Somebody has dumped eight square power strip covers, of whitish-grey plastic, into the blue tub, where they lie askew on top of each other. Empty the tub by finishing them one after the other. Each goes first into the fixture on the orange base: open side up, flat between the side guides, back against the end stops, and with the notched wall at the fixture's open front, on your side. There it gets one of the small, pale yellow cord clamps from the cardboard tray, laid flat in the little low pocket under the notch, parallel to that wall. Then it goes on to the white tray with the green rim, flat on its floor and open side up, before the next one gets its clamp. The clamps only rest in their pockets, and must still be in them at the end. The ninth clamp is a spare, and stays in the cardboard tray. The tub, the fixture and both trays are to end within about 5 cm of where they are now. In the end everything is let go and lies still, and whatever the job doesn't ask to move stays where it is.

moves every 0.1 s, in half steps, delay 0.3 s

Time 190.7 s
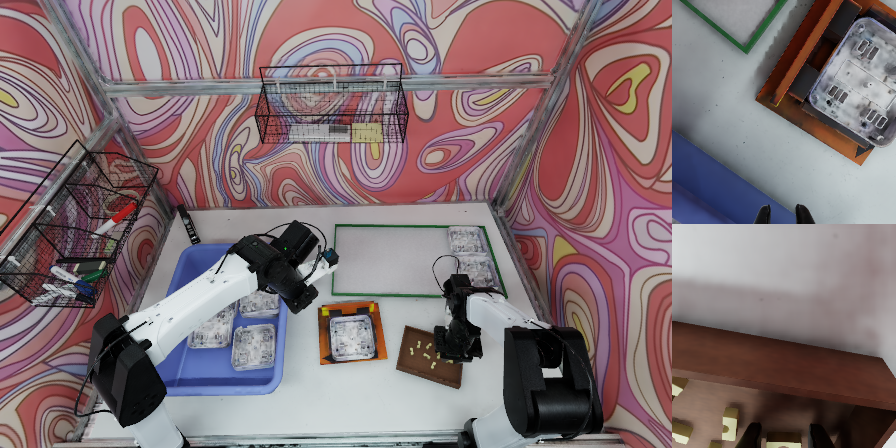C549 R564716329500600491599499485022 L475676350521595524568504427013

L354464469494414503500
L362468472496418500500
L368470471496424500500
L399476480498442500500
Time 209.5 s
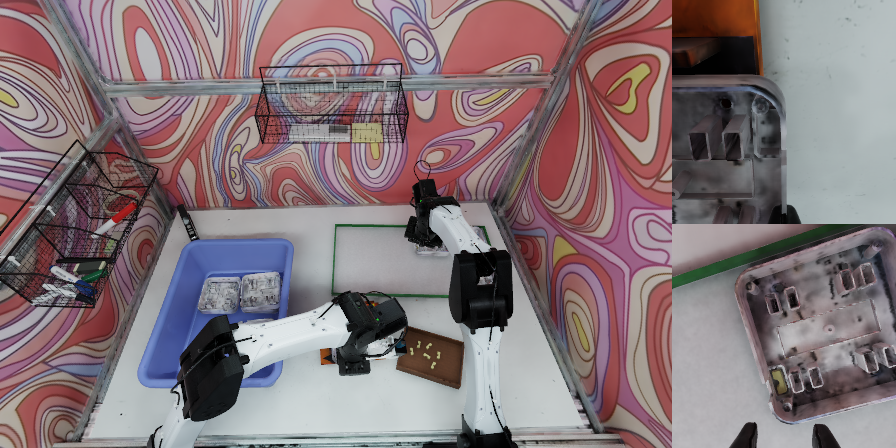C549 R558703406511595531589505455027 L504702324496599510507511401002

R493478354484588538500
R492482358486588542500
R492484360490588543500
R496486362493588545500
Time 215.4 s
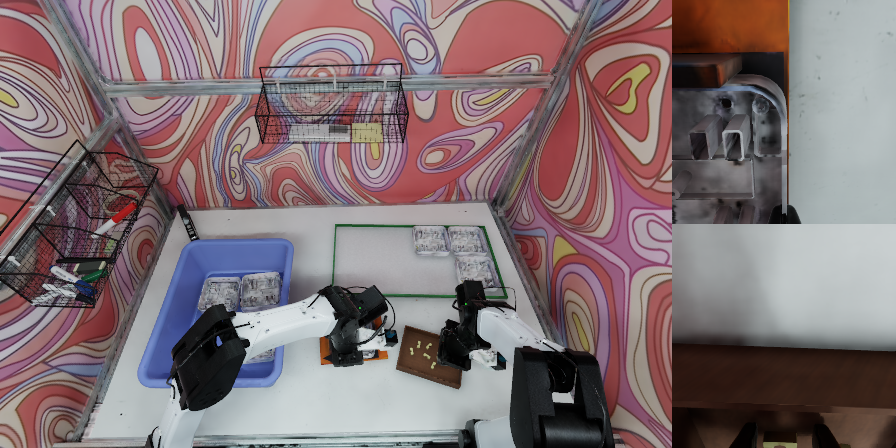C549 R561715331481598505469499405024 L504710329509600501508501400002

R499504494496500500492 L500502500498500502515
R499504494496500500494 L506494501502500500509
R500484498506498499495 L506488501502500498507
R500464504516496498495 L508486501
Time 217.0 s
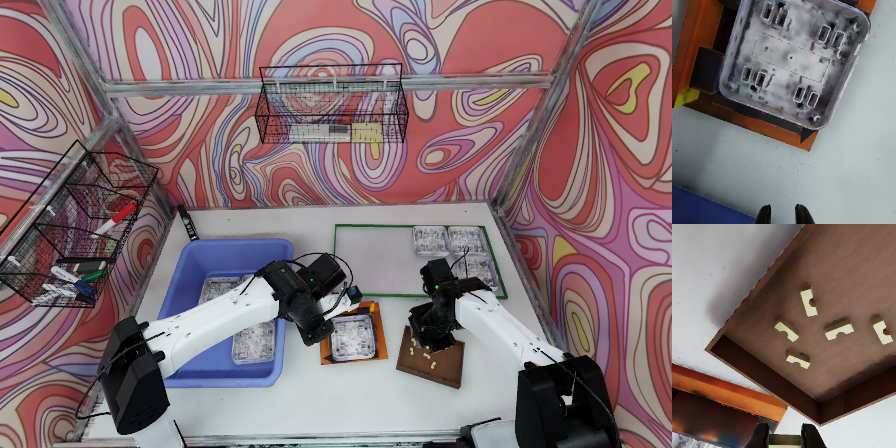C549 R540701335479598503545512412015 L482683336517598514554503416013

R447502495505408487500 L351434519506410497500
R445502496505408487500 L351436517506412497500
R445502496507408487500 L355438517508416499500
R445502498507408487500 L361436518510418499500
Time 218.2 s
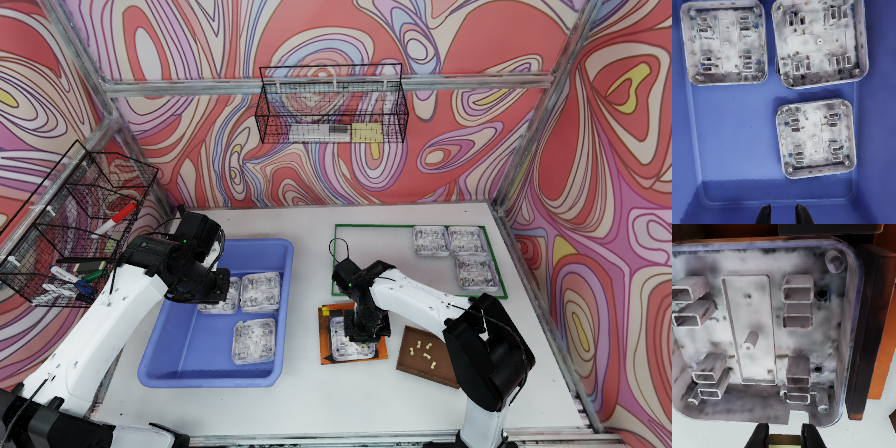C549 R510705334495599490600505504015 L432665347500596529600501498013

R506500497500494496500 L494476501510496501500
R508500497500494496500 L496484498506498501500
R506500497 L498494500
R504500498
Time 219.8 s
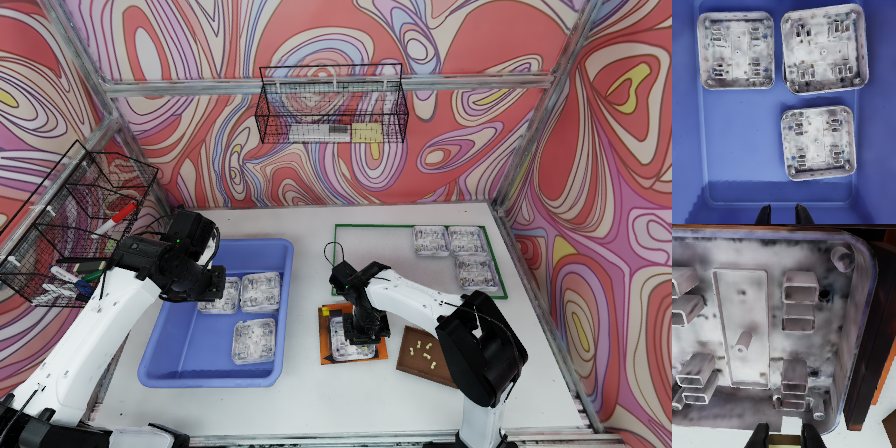C549 R511705334498599490600503508015 L431661347498594533600502500013

R502508500498500498500 L503514512500528502514
R504518498496500496500 L504526524502558504514
R506524495493500495500 L495548533499582508508
R508528495491500493500 L487564533497596512500
R508524495493500495500 L483570534495600515500
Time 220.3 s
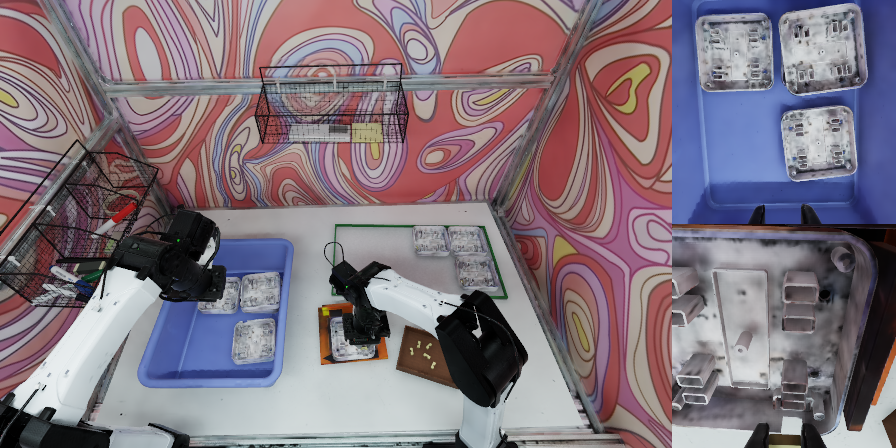C549 R512706334498599489600503508015 L431662348500594534600503492026

R506522495493500495500 L483570534497600514500
R506514497 L483568534500598516500
R504508500 L481570532501596514500
R504504500 L481570532501594514500
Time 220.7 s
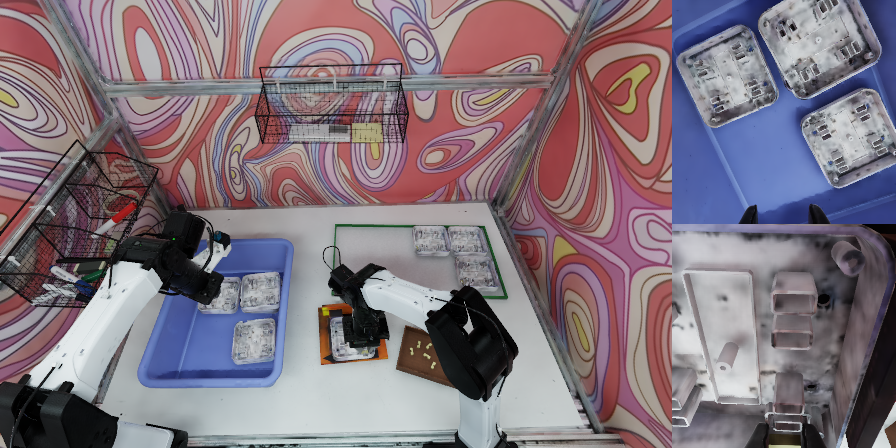C549 R512710333501599485600500508015 L426672353505596528587509452026

R504502500 L479570532503594514500
R504504500 L481570534505594514500
R504504500 L481570532505594514500
R504502500 L481570530505590512500
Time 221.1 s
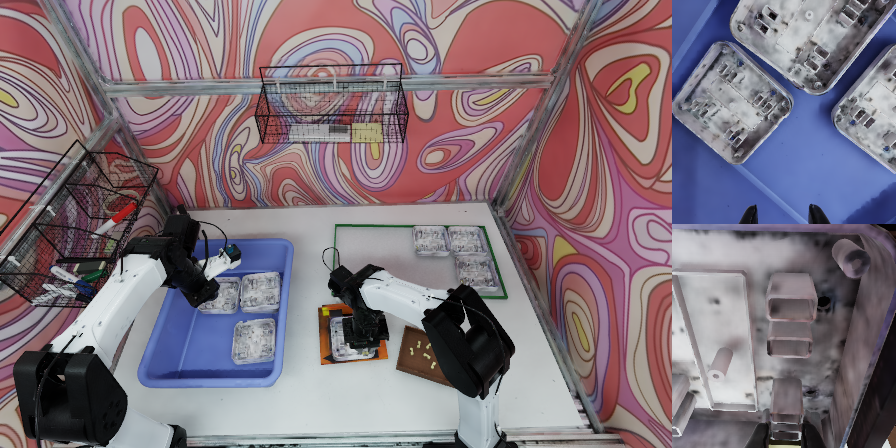C549 R512710333502599484600499508015 L421683359507597523559515420026

R502502500 L481572528505586512500
R502504500 L486566516501566506500
L488558503496546500500
L498538496496528496500
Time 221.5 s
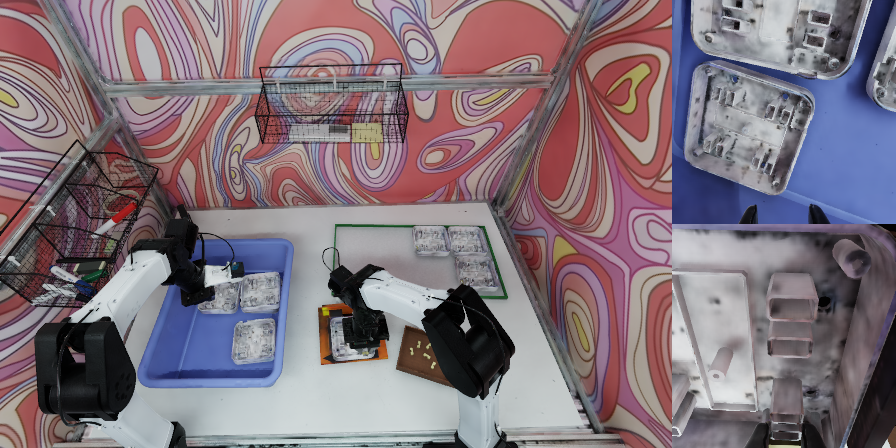C549 R512711333502599484600499509015 L416694364508597521520519404026

L503522492495518494500
L509512489497510492500
L511512487495506492500
L511512487495504490500
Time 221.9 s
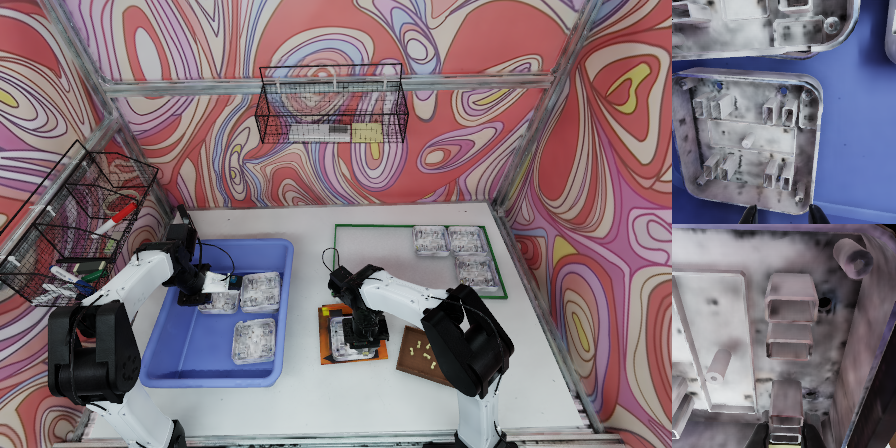C549 R512711333502599484600499509015 L413700366508598519502519402026

L509512485495504490500
L507510487495502492500
L505508491495502494500
L506504495
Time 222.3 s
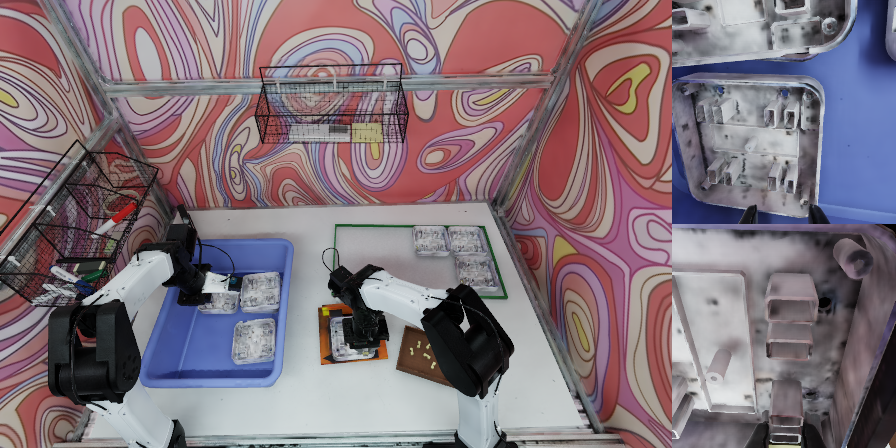C549 R512711333502599484600499509015 L414700366509598520500520402026

L504502496
hold
hold
hold
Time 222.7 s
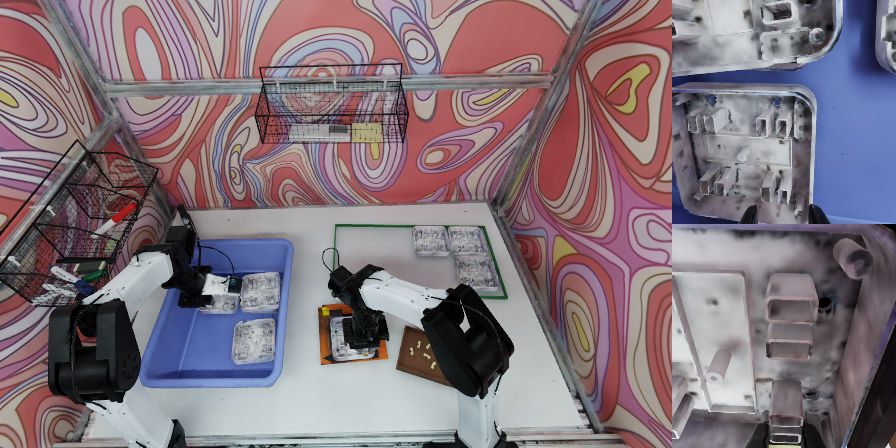C549 R512711333502599484600499509015 L415701365512598519500519402026

hold
hold
hold
hold
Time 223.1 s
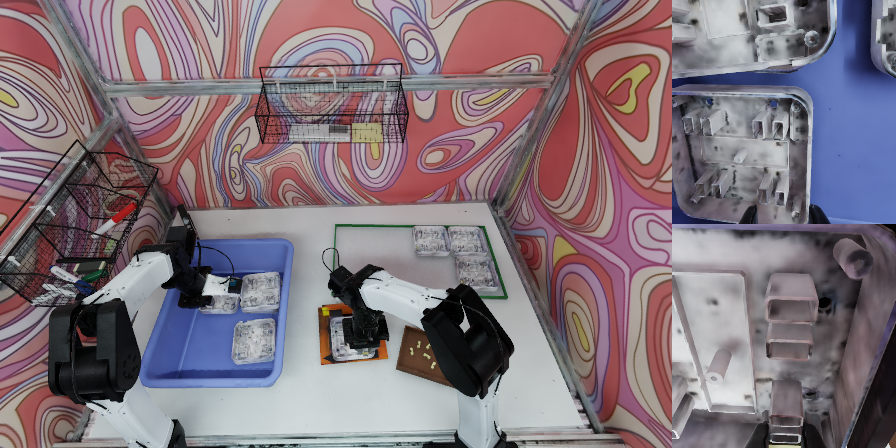C549 R512711333502599484600499509015 L415701365512598518500518402026

hold
R500500500500500500514
R500500500500500500505
hold
hold
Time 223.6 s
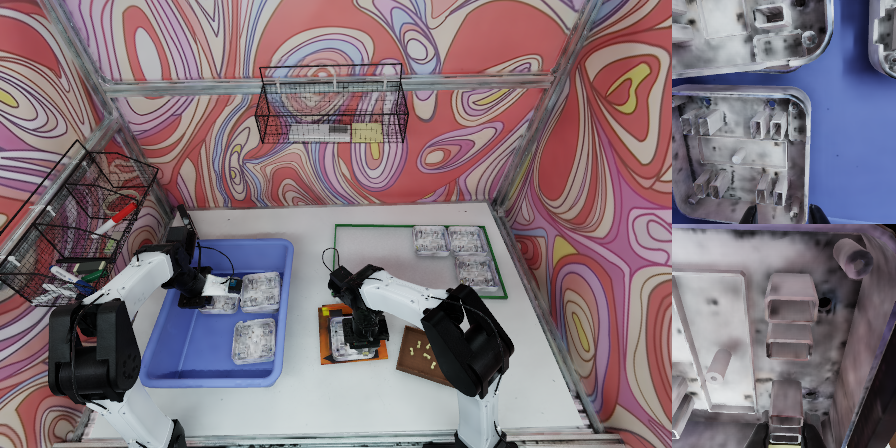C549 R512711333502599484600499509020 L415701364512598517500518402026

R498478504507500505500
R495458509513500511500
R491442509519488512500
R485430512526476515500
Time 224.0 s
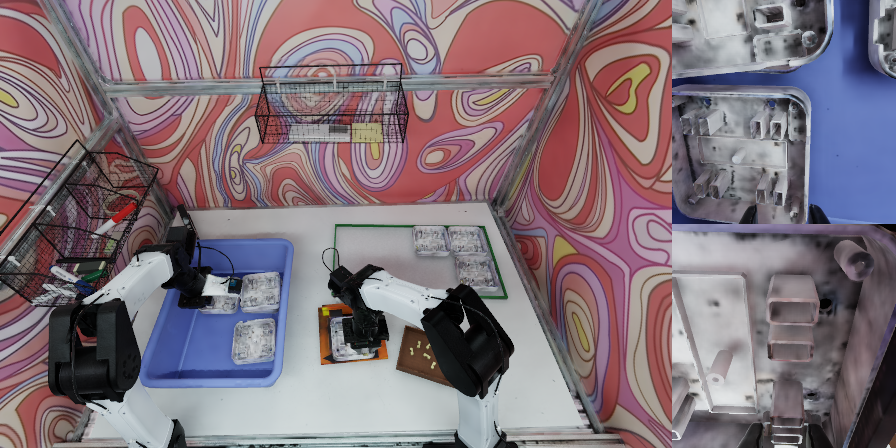C549 R512711333502599484600499509021 L415701364512598517500518402026

R483440510529442511532
R482456502531414505532
R482468498534392503516
R482472500537382504500
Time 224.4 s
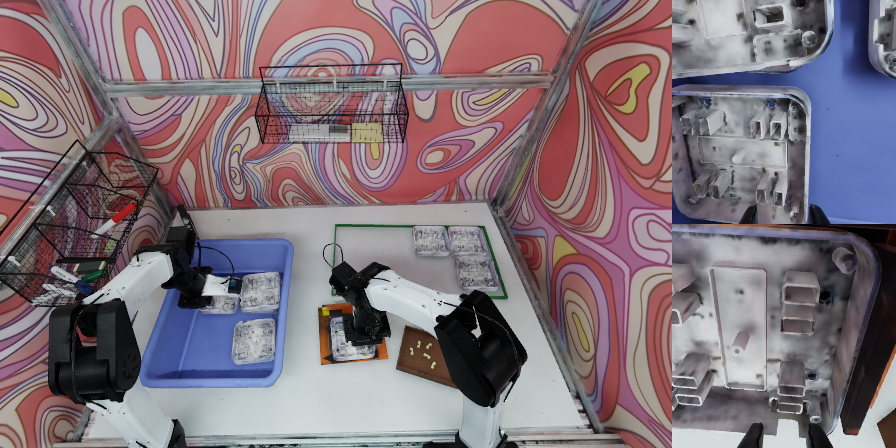C549 R512704334498600493598503518036 L415701364512598517500518402026

R481470506539376510500
R475466511542374516500
R471466511540372522500
R465466510537370526500
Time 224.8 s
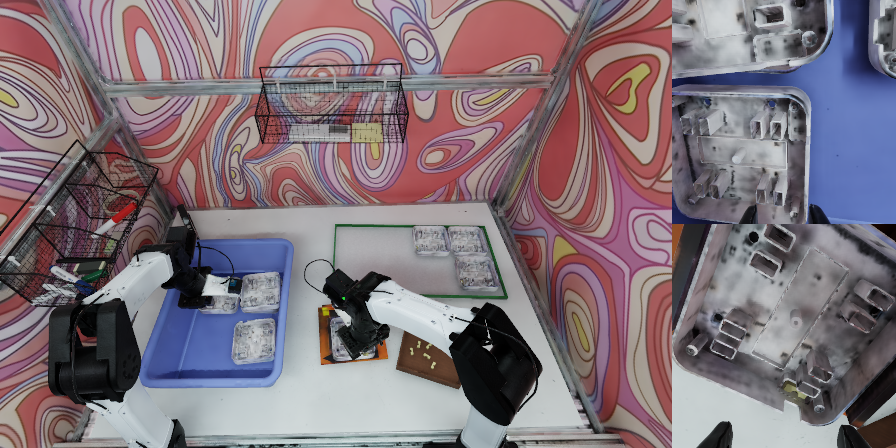C549 R510702331498600504575499566052 L415701364512598517500518402026

R461466508531378529500
R458468506527388531500
R467472507519422528500
R472474505514450523500
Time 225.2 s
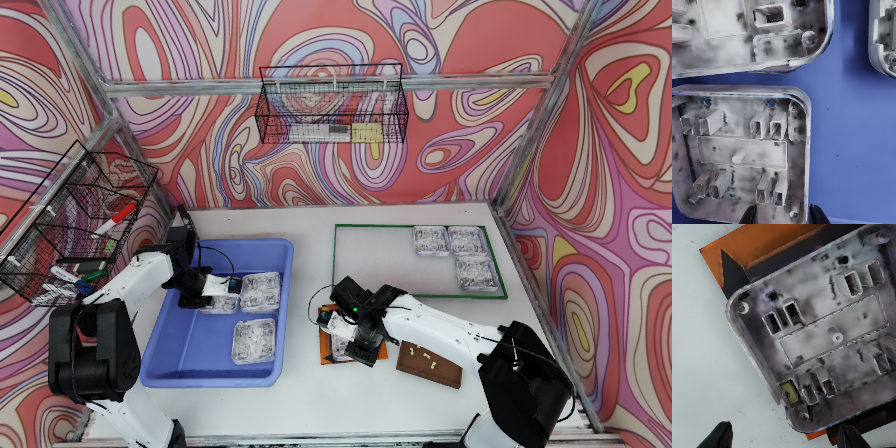C549 R510700330486598512524491597052 L415701364512598517500518402026

R474474505510472517500
R478476502508484515500
R482476502505492514500
R482476502503496514500
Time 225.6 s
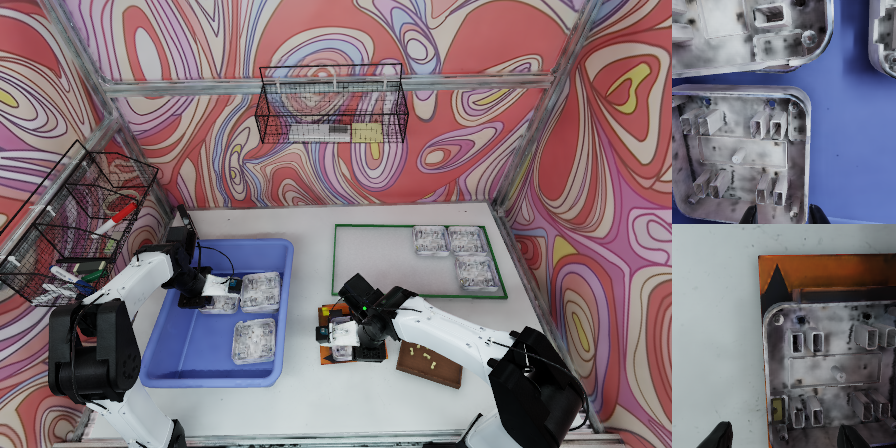C549 R508700330476596511495487599052 L415701364512598517500518402026

R486480501503498512500
R490488503501500508500
R496494502
hold
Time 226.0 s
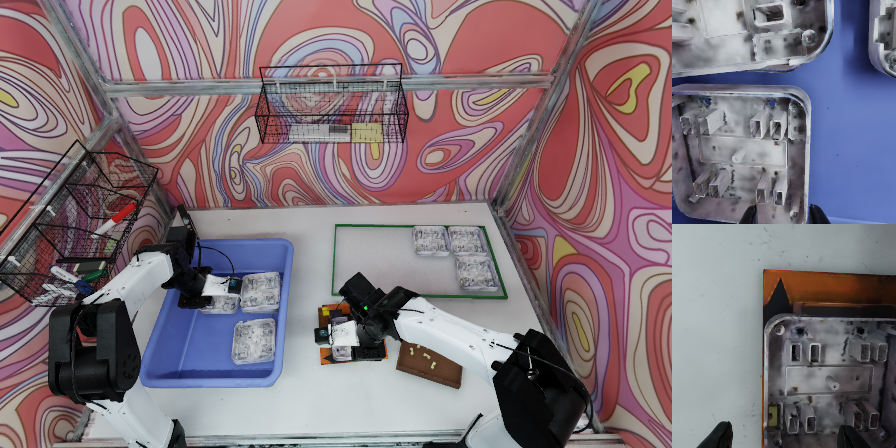C549 R506698330471595512492485599052 L415701364512598517500518402026

hold
hold
hold
R498518498494500499490 L498516496496500498500
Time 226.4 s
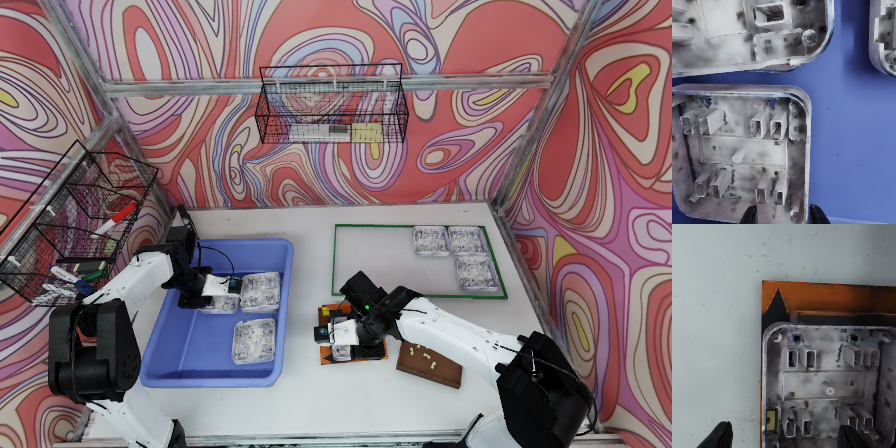C549 R506697330469594512492485599052 L415701364512598517500518402026

R496538496488500499490 L497532492490500497500
R497558494481500496495 L497552488482500498500
R499576490477500492500 L496562484478500496500
R504580483477500488500 L498560484479500496500
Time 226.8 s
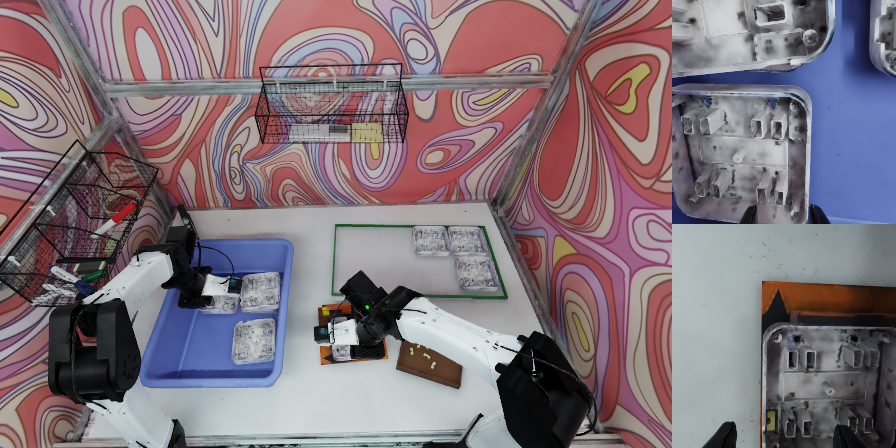C549 R505697331468594511492486599043 L415702364512598516500517401026

R508574481478498486500 L498552484481500496500
R510560483483498488500 L501538486485500495500
R511550485485500489500 L501532488488500497500
R509534487489500491460 L501518492494500497474
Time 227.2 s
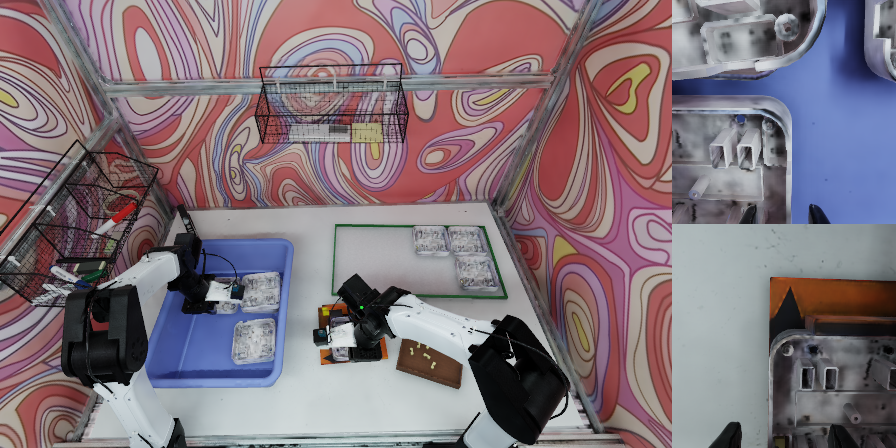C549 R505707330473596502492496600043 L414712362513599505500505400026

R509526489491500493460 L501510494496500496474
R507520489493500495480 L502506496498500496491
R508518495495500494500 L501506492
R507520493495500494500 L501506492
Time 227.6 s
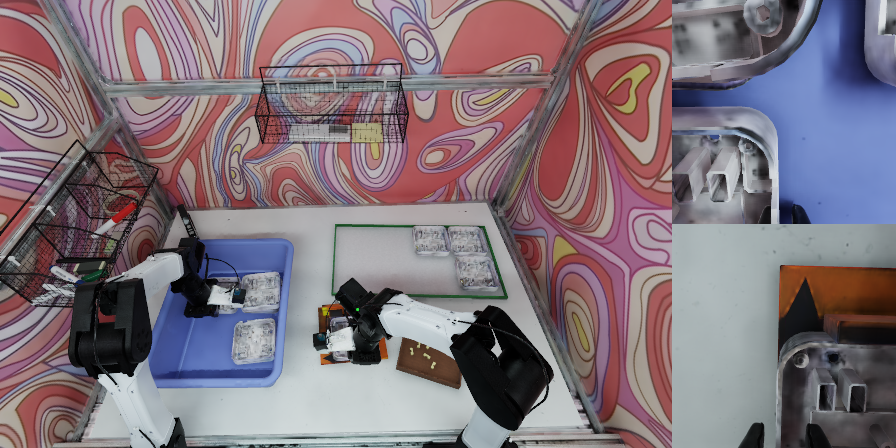C549 R506711328475597497492501600002 L414715362513599502500502400002

R507520493495500494500 L501506492
R507518491495500494498 L501506492
R507518489495500494498 L501506492
R507518487495500494498 L501506492
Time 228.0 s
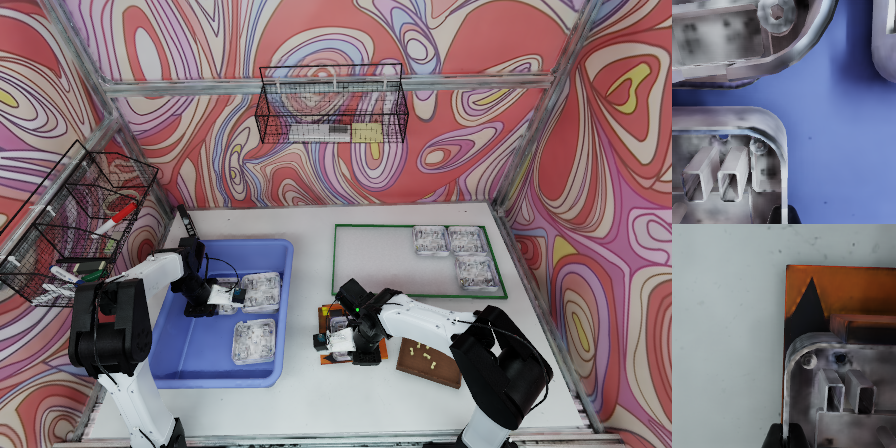C549 R506711328475597497492501600002 L414715362513599502500502400002

R509518485495500494498 L501506492
R508496483502500500498 L503482494504500500499
R508472483509502505498 L506460495510500501499
R514440480515506513498 L511424487514498503499
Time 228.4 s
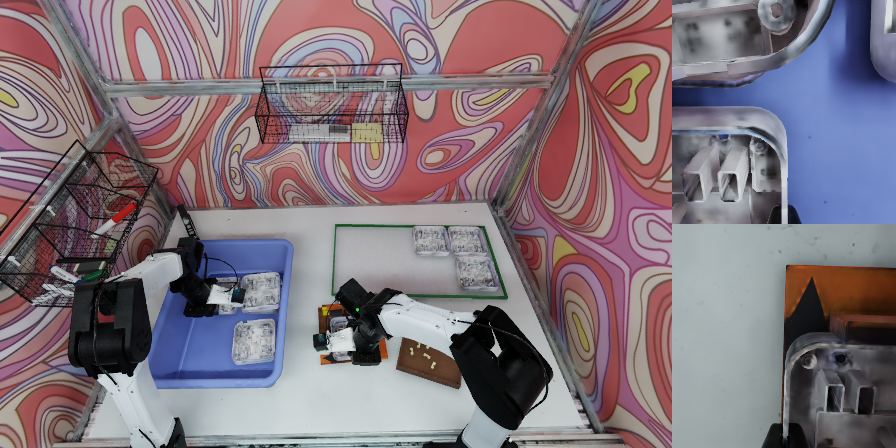C549 R506711328475597497492501600002 L414715362514599502500502400002

R513410485520510516498 L516388478518496502499
R532406517515532513498 L529352471515492505499
R549420549507552505498 L538338460505486506499
R567450584500570500498 L561340472505482508499
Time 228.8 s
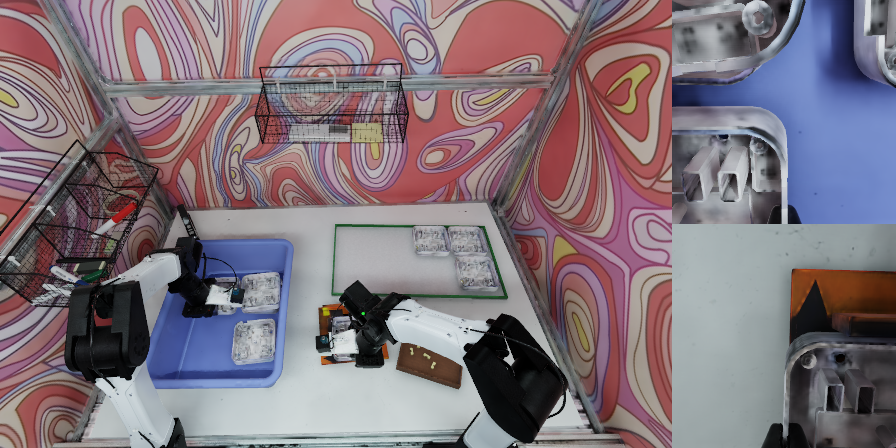C549 R507705327469595503493494600002 L414709360514599505501505400002

R571462607500580500498 L572346481509476509499
R572472613500584502498 L598382474513472509499
R572484613498584502498 L618414470515468509499
R574488611498584502498 L632448458515468509499
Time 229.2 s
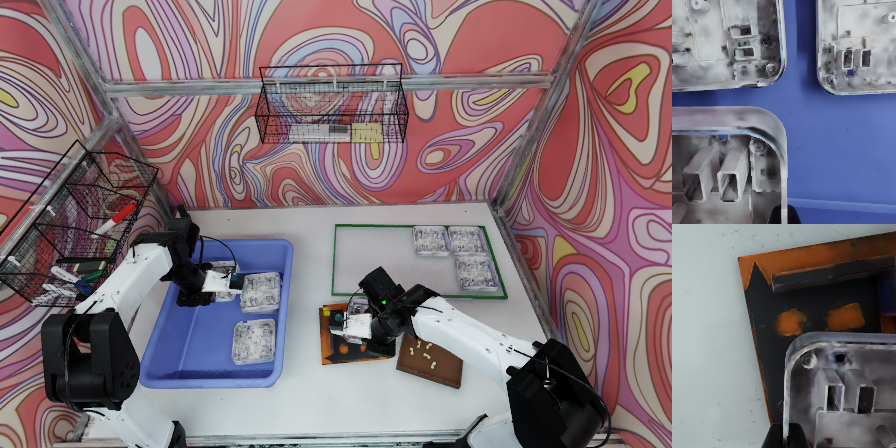C549 R515696336468594515523492597002 L423686358512599510505510401002

R574486613500584504498 L636464458515468509499
R574482615502586504498 L634468458517468508499
R574482617502586504498 L633468460517468506499
R576482619504588504498 L633470462517468506499
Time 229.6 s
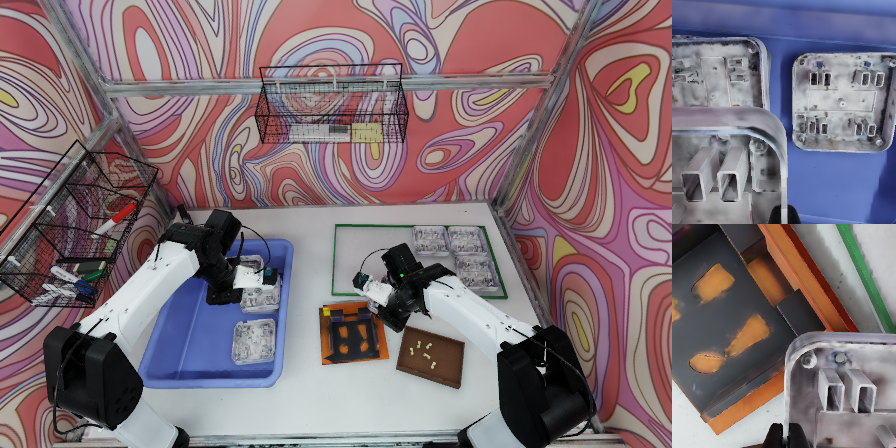C549 R528696352476594522561497579002 L446679351507599512510511401002

R578484617504588504498 L635480464515468507499
R580486616506588503498 L639486466515470505499
R580488618508586503498 L645488467516472500499
R576504613508580503498 L644512473518478496499
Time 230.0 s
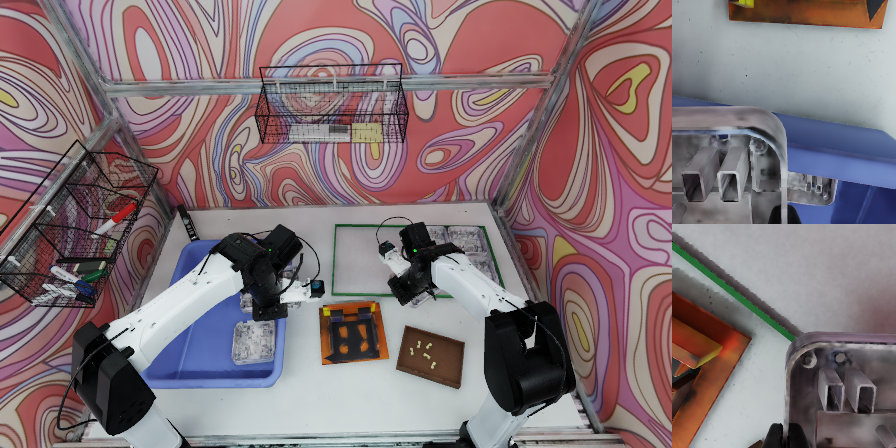C549 R539696369485595529588500547002 L470678342503599514515513402002

R573522607508574503498 L640536476517484492499
R554538575502550498498 L610558473511496493499
R535546549498528496498 L592566475507506491499
R517524528499514494498 L568554473505512491499
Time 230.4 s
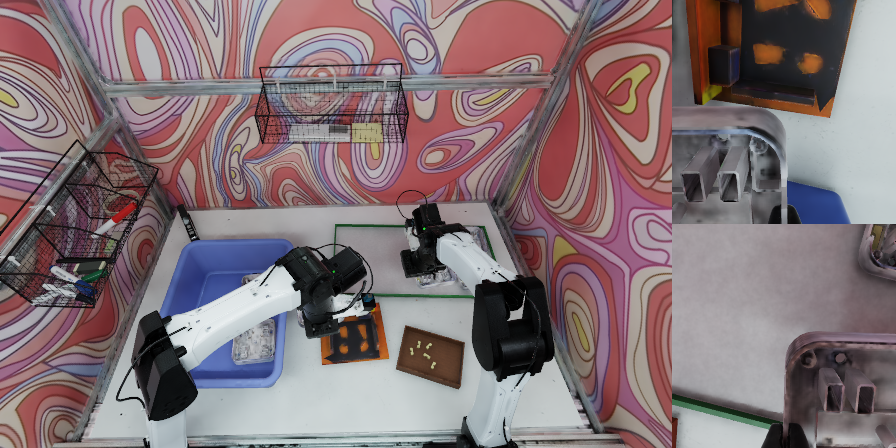C549 R550699386495594533600502509002 L494682334500599515520515403002

R508500521506508495498 L553550466499518494499
R508482523510506495498 L539538468500516496499
R508478523510504495498 L530528475500514498499
R506478523510504495498 L520516484502510498499
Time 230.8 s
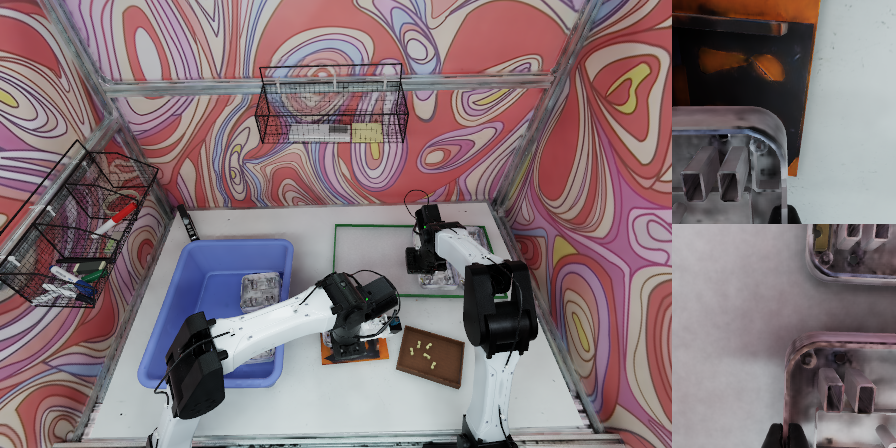C549 R554708389498596527600503498002 L503694328500599513515513402002

R506478523510504495498 L517510488504508498499
R508482517508504495498 L515506490506506497499
R505490510506502495498 L513504491506506497499
R502496504 L513500493506504497499
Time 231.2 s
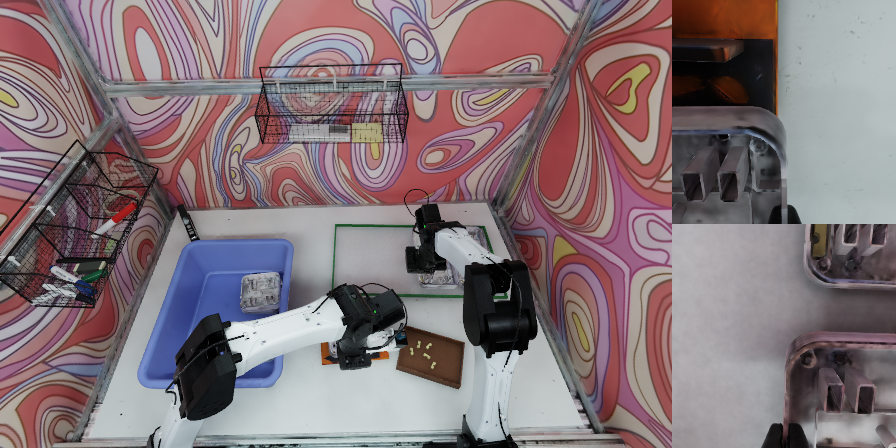C549 R554706391499595530600502498002 L505699325500600510510510401002

R500496502 L512498497506504497499
L512498497506504495499
L512496497506504495499
L512496497508502495499
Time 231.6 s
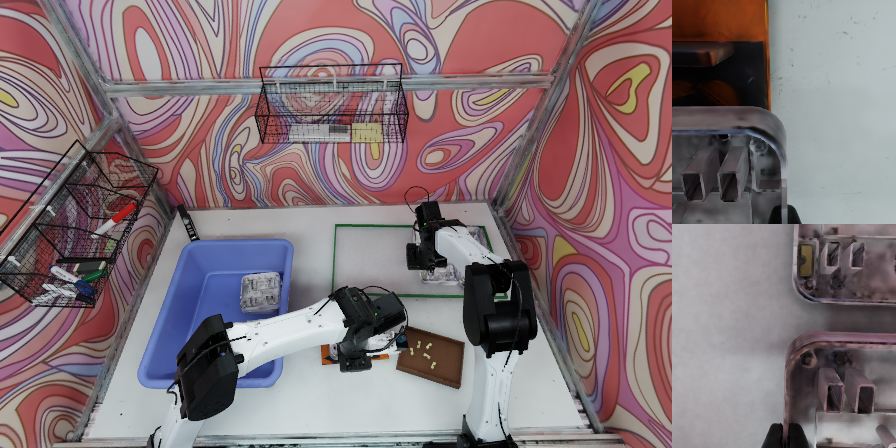C549 R555705392501595532600500496002 L506699324499600509509509401002

L510492499508502497499
L508492501506502497499
L504490504
L501490508
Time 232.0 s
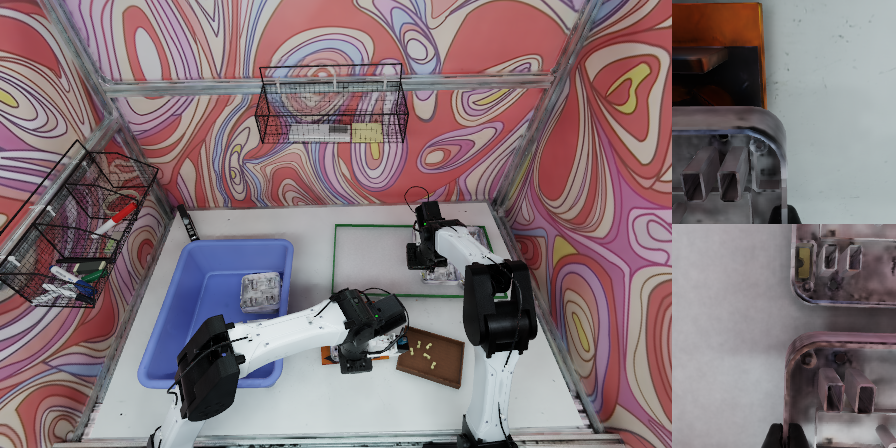C549 R555705392501595532600500496002 L507700323500600509507509401002

L501490506
L501490506
L500492504
L500492502
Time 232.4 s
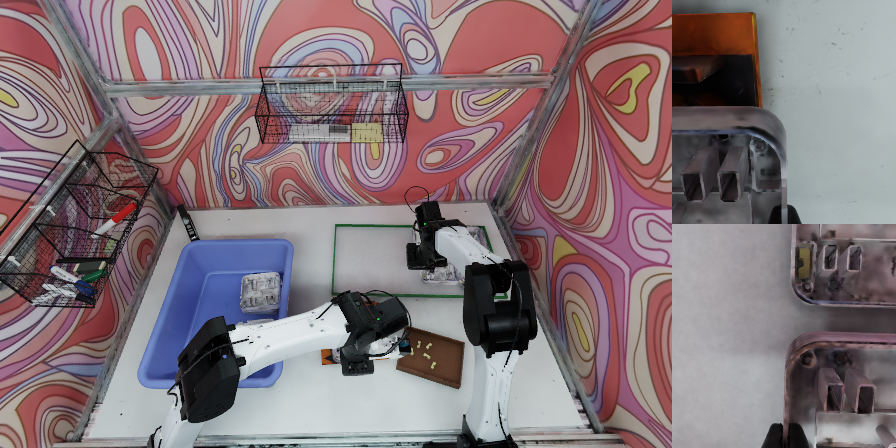C549 R555705392501595532600500496002 L507700323501599510507510401002

L502492502
L502492502
L502492502
L502492502
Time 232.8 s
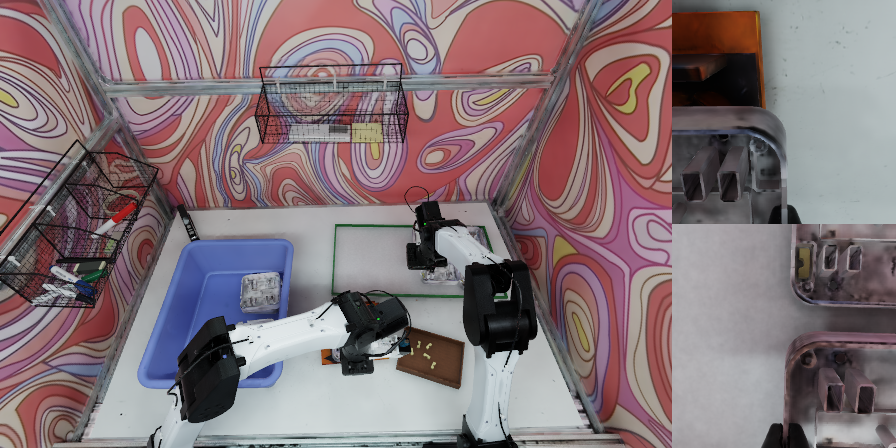C549 R555705392501595532600500496002 L507700324500599511507511401002

L502492502
L502492502
L502494500
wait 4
R500520498494500501498 L500510500
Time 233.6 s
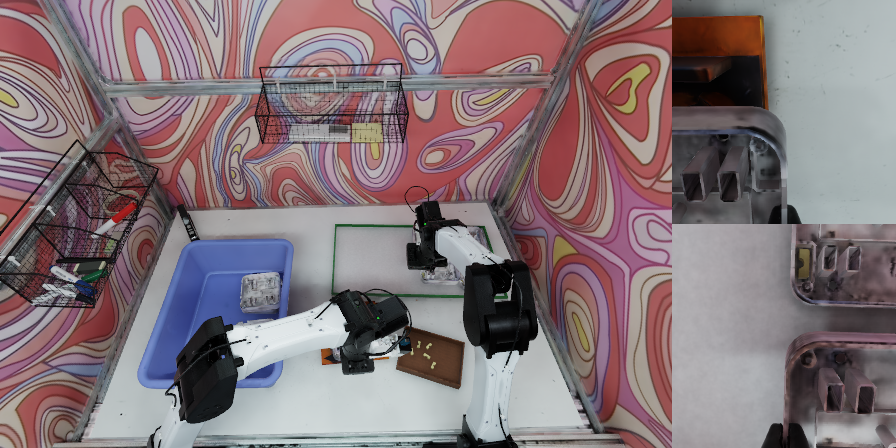C549 R555705392501595532600500496002 L508699324501599512507511401002

R502540496488500499498 L500520500498500504499
R501552494486500499498 L500530500497498506499
R499564492482500500498 L498540500497498508499
R499566490482500500498 L498544500495500509499
R499560490484500500498 L498552498495500511499
R497544494488500499498 L498552498495500511499
R498534496490500499498 L498550498495500511499
R500532496490500501517 L496542498495500509499
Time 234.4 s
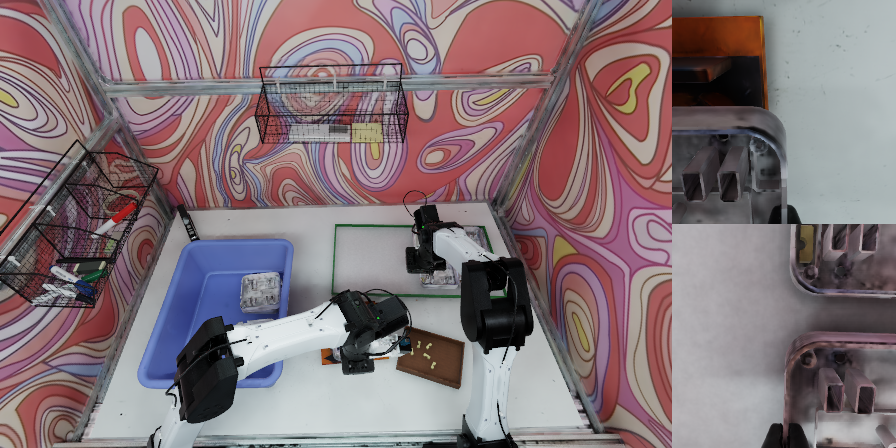C549 R555711391502596527600499496002 L507700324501599511507511401002

R500530496490500501517 L498538498495500509499
R500530496490500501512 L498536498497500508499
R498530496492500499500 L498536498497500508499
R499528494492500499500 L498536498497500506499
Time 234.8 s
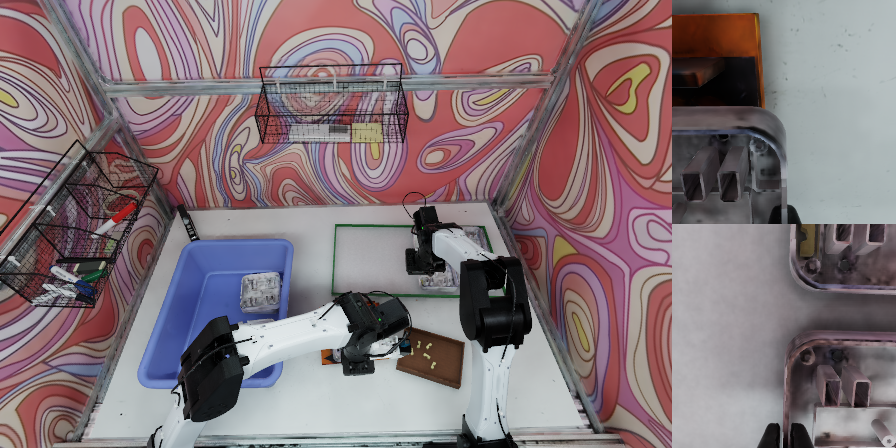C549 R555711391502596527600499496011 L507701324500599511507511401002

R499518494494500501500 L498532498497500506499
R500502498 L498520498
R498490502500500500500 L498510498
R499468506508500501500 L498504498
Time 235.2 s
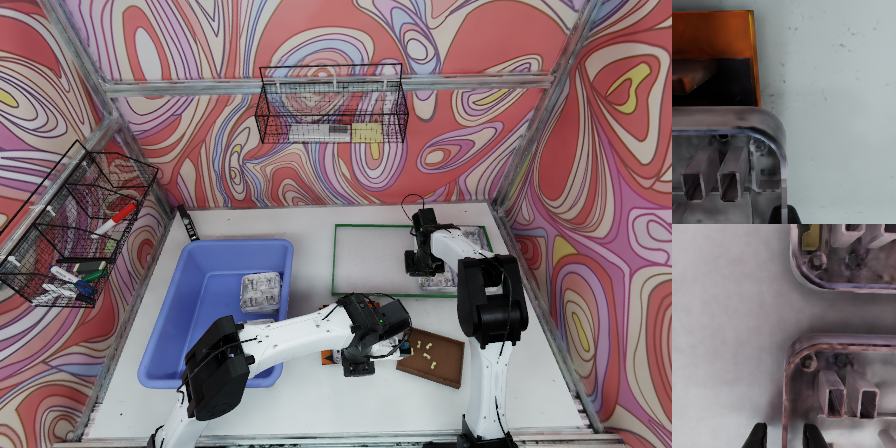C549 R555715391502597524600499496017 L507705324497599510506510401002

R501450506512500501500 L496502498
R501424506518502502500 L496502498
R499396508524504504500 L496502498
R498406480515514505510 L496502498
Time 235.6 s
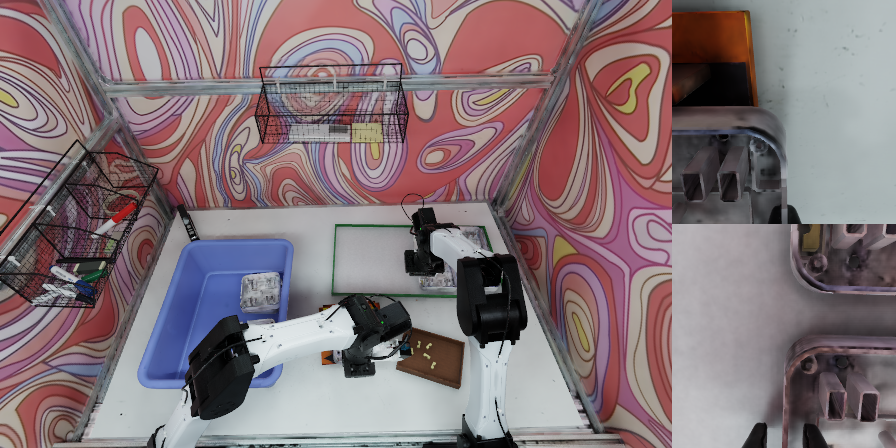C549 R555714391502597524600499496017 L508706324497600509506510401002

R497432450503524508510 L496502498
R494474398483536510505 L498502498
R492500360469544513500
R484504339465546516500
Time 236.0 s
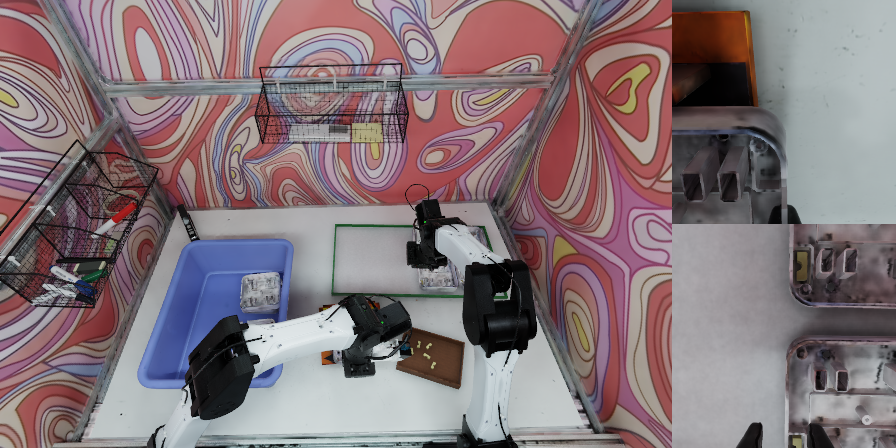C549 R555702391501595532600502492026 L507706324497600509506510401002

R479498337468548519500
R478494341470548523500
R476496344470548525500
R477506352472544525500
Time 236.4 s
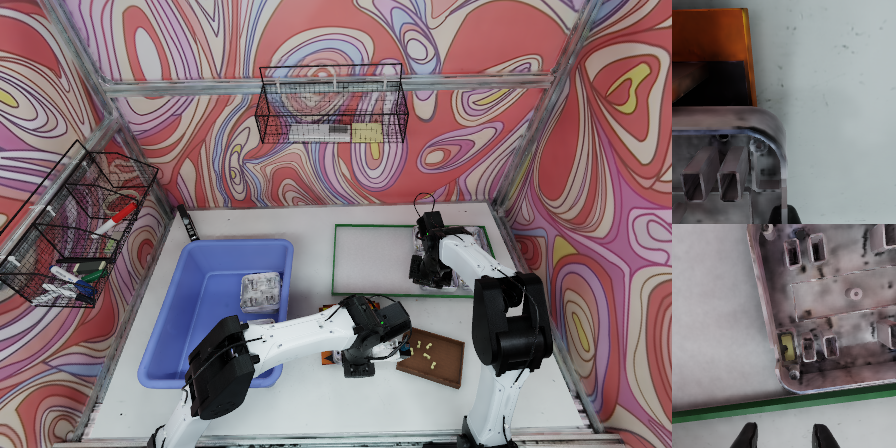C549 R555704373501598518596503473026 L507706324497600509506509401002

R479512357476540525500
R486516385482528518500
R495514412487518511500
R497508452495510507500
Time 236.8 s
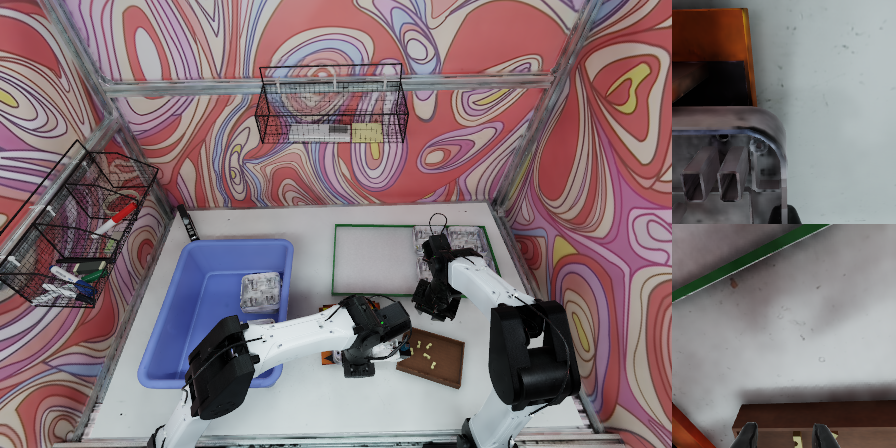C549 R552705348492600503586508449026 L507706324497600509506509401002

R499504472496506502500
R499498486
R499496490
R499496490
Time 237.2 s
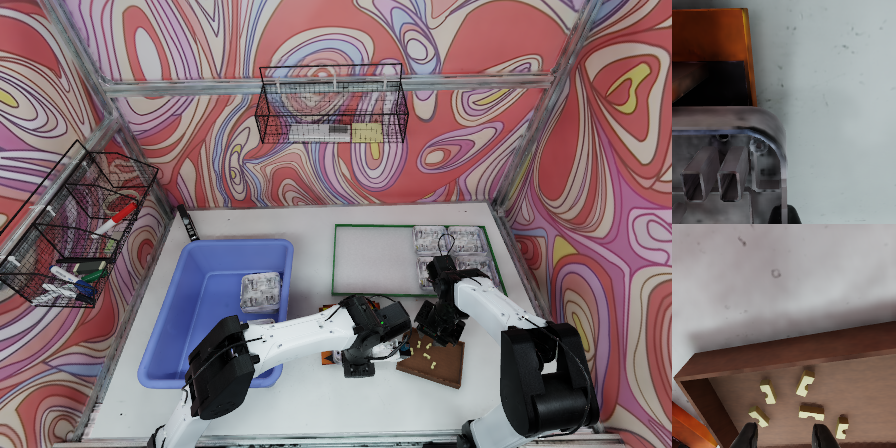C549 R551707338488599498582509443026 L507706324497600509506509401002

R499496490
R499496490
R499498490
R501500492
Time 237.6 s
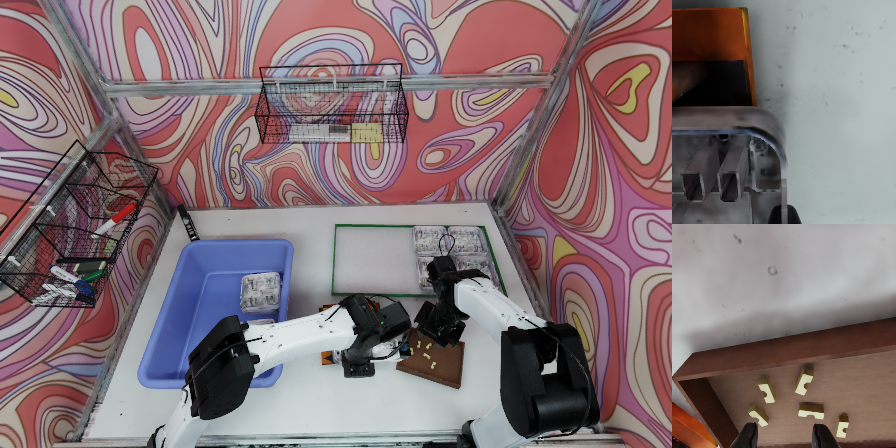C549 R551707338488599498581509442026 L507706324496600509506509401002

R501502494
hold
hold
hold
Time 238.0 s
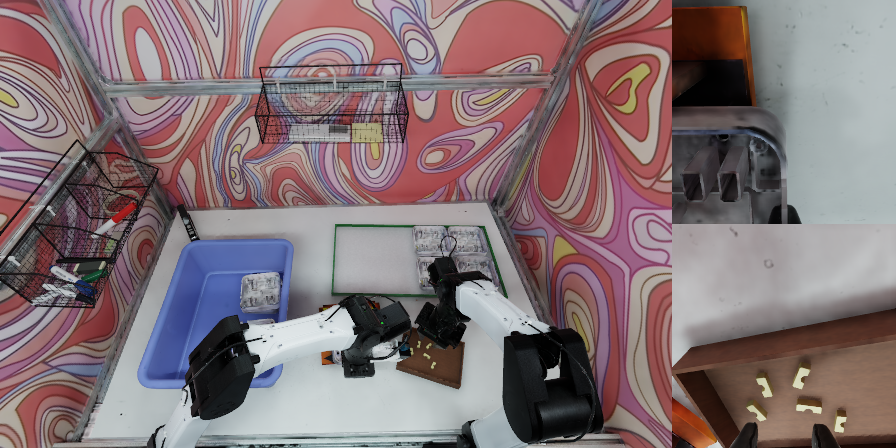C549 R551707337488599498581509442026 L507706324496600509506509401002

R501512492494500501500 L512498503501500494499
R503524486488500499500 L527498507503500488499
R504536479482500498500 L529494509502500484499
R506546477476502498500 L529490511500502480499
R504546478476502498500 L525494511498502480499
R504542479478500498500 L525500509494504477499
